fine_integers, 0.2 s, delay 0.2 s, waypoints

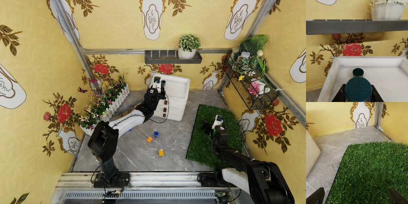R 319 -331 114, 92 -21 -34, -25 -96 -9, 93. L 472 20 329, 96 -29 -3, -29 -96 0, 32. Camera -129 59 875, 65 1 -76, 0 -100 -1
31892,-33090,11404,24848,-4068,17581,9340,47181,1984,32885,20894,-3171,20360,3178

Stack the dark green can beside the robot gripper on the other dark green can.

31899,-33095,11422,24840,-4070,17586,9340,53248,85,32434,20996,-3187,20334,0
